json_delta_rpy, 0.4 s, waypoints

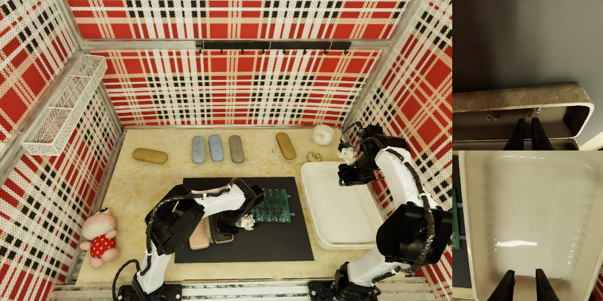R 314 -361 174, 16 2 -99, 9 -100 0, 20. L 211 77 30, -2 28 -96, -100 -1 1, 9. Camera -128 80 895, 64 -3 -77, -2 -100 1

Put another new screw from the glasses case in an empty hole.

{"right": {"rotation": {"roll": 0.1, "pitch": -0.1, "yaw": 0.1}, "grip": 0.22}, "left": {"position": {"x": -0.5, "y": 3.0, "z": -10.9}, "rotation": {"roll": -0.1, "pitch": -0.1, "yaw": 0.0}, "grip": 0.09}}
